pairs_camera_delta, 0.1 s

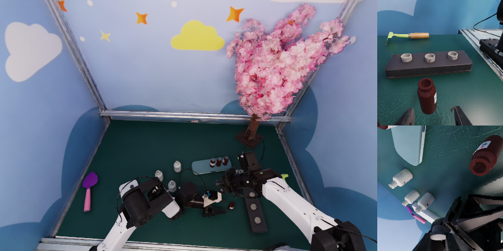R 133 255 759, -60 34 72, 39 91 -11, 17. L 155 361 776, 98 18 7, -9 71 -70, 45. Camera 860, 0 -68 -73

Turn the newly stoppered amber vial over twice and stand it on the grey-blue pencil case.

R: position x=+38 y=+32 z=-11 rotation rx=-12.3 ry=+8.7 rz=-6.1 grip=-17 | L: position x=+3 y=-7 z=+2 rotation rx=+0.4 ry=-0.2 rz=-2.4 grip=+1
